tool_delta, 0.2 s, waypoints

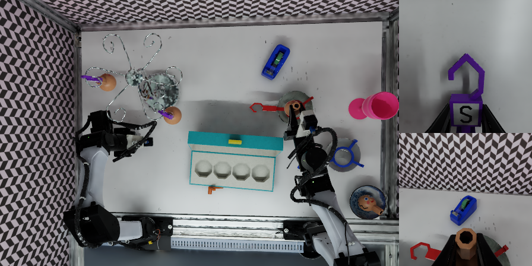R 209 907 54, -16 26 95, 99 2 16, 23. L -342 1043 -59, 24 97 -4, 2 -5 -100, 31. Camera 1071, -10 99 -2, 100 10 0

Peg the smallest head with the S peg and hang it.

R513427487543491497494 L555506417523532490469
